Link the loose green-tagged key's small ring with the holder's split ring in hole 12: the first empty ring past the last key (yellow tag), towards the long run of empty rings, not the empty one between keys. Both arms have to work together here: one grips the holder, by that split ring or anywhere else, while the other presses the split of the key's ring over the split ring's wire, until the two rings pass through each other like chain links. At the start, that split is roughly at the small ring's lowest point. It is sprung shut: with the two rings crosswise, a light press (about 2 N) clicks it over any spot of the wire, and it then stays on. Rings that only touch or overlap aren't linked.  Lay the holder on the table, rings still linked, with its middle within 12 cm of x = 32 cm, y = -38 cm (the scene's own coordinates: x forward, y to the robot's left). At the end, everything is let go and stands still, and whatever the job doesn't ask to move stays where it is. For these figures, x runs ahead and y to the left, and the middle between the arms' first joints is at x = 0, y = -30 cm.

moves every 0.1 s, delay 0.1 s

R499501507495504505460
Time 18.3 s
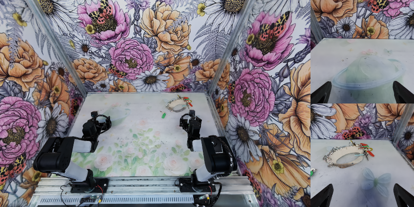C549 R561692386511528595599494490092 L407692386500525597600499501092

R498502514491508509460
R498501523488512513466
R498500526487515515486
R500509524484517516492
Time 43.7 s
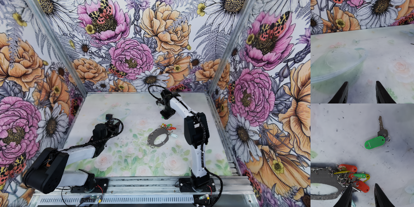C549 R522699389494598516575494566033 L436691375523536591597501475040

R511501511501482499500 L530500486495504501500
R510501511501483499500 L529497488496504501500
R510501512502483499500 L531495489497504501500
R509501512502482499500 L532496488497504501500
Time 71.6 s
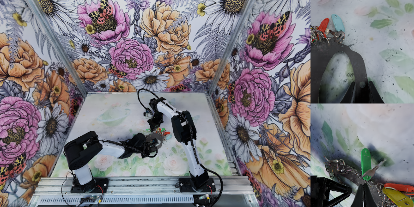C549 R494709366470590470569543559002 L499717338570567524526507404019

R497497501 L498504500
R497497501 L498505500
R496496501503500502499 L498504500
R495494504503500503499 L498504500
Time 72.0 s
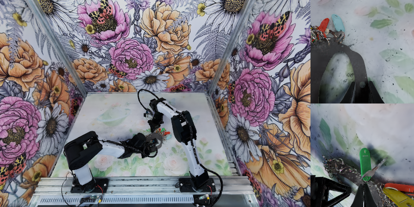C549 R495710365471590469569543558002 L499717338570567524526507404019

R495493504504501503499 L498504500
R495493504504500503499 L498504500
R494493504504500503499 L498505500
R495492505504501503499 L498504500
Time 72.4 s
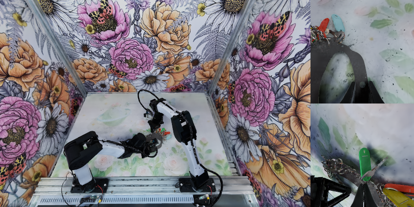C549 R495710365471590469569543558002 L499717338570567524526507404019

R496492504503501502499 L498504500
R497492503502501502499 L498504500
R498492502 L498504500
R498492501 L498504500
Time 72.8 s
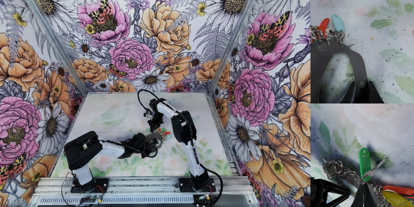C549 R494710366470591470569542559002 L499717338570567524526507404019

R498493501 L498504500
R498495500 L498504500
R499498500 L498504500
R499498500 L498504500
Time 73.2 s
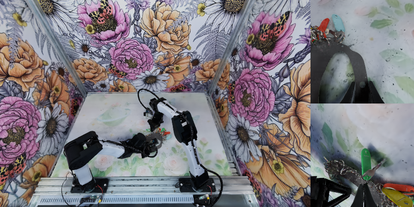C549 R494709366469591471569542559002 L499717338570567524526507404019

R499498500 L498504500
R499498500 L498504500
R498498500 L498504500
R498499500 L498504500
R499499500 L498504500
L498504500
L498504500
R499499500 L498504500
L498504500
L498504500
R499498500500500501521 L498502500500500501518
R499497501500500501521 L499499500500500501518
R502493502501500500515 L498494500500500501515
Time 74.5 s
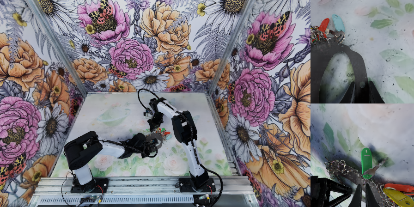C549 R493708366468590471568543559013 L499717338570567525527507404028

R507491503 L497489497
R513485503 L494479496
R517480504 L492469495
R522474506499499497500 L490459495
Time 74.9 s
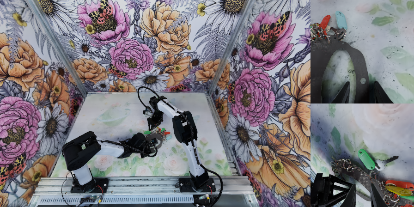C549 R493704368466590472568544559021 L497717337567570523527506404035

R525471505499498497500 L491448498503501495500
R526470504498498496500 L492437501505501492500
R527473501497497495500 L492432503506501490500
R522486496496497495500 L499443504506502490500
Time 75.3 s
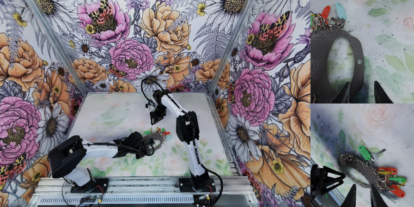C549 R497691372463590476567543560021 L489711333562575521528504404035

R517502493494497494500 L506455505506502490500
R513516491493497493500 L512465507506503490500
R510517494495498494500 L516464510507502488500
R508517497496498494500 L518461511508502487500
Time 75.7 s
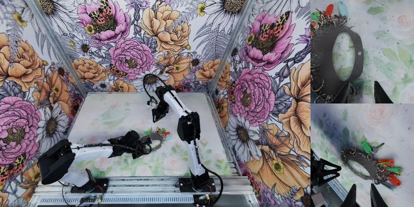C549 R500685372464590475567544560021 L485708332560578519527502404035

R508517498496498494500 L519460513509502486500
R508517498496498494500 L519461513509502486500
R507515499497499495500 L517467512508501488500
R505511499498499497500 L513478508505501492500
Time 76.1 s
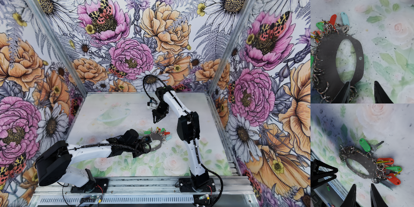C549 R501687371466590473567544560021 L487704333564574520526503404035

R503505499 L507489504503500496500
R502502500 L503497502
hold
hold
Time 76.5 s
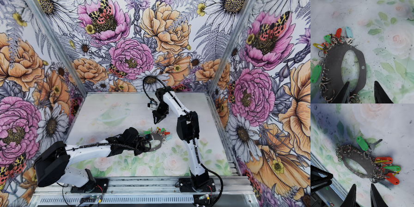C549 R502689371468591472568542560021 L490698335569568523526506404035

hold
L499502499
L499502499
L499502500
L499502500
L499502500
L499502500
L499502499
hold
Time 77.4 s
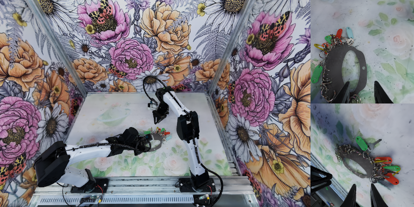C549 R502690371468591471568543560021 L490698335569568524526507404035

L499501499
hold
hold
hold
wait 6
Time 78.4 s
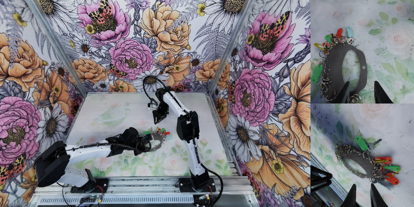C549 R502690371468591471568543560021 L490698335569568524527507404035

hold
hold
hold
hold
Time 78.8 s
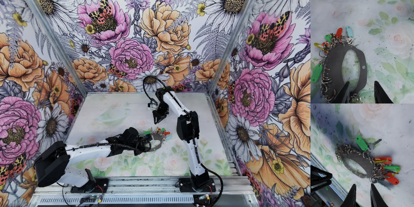C549 R502690371468591471568543560021 L490698335569569524527506404035

done
